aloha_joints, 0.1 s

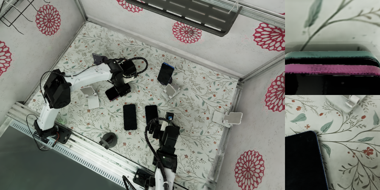R joints 10 64 26 -10 -8 0, 289 -227 88, 65 25 -72, 28 -96 -8, 92. L joints -30 136 108 -65 0 1, 384 81 20, -3 1 -100, -53 -85 0, 92. Camera 161 -170 853, 27 13 -95, 43 -90 0
[-0.524, 2.365, 1.891, -1.133, 0.002, 0.025, 0.99, 0.174, 1.120, 0.450, -0.175, -0.142, -0.008, 0.99]

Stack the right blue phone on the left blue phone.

[-0.523, 2.340, 1.977, -1.241, 0.003, 0.026, 1.00, 0.282, 1.226, 0.533, -0.088, 0.021, 0.116, 0.99]
